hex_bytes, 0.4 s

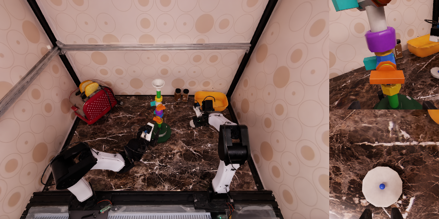R 220 818 577, -15 87 48, 96 0 29, 20. L -57 696 453, 42 2 91, 90 16 -41, 62. Camera 878, 1 77 64, 100 -1 0

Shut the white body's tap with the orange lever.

81F80285A7D2824822C6D7E28108627F87F38084B1
